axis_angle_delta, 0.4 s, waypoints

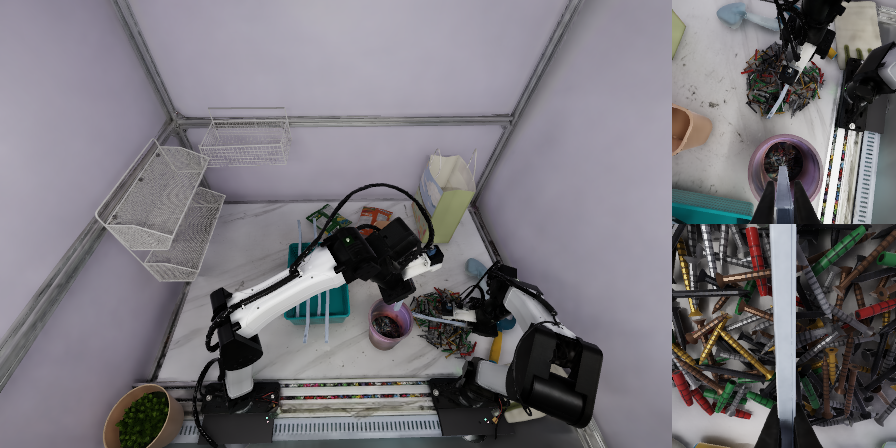R 169 -351 42, 6 11 -99, 98 -21 3, 9. L 170 -114 292, 9 -56 -82, -98 -21 3, 9. Camera -127 53 877, 65 -1 -76, -2 -100 0

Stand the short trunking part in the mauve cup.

right position: -1.0 0.7 -0.5; rotation: 0.51 0.80 0.30 3.1; gripper: 0.8
left position: 0.0 0.1 0.1; rotation: -0.92 0.28 0.28 0.2; gripper: 0.7
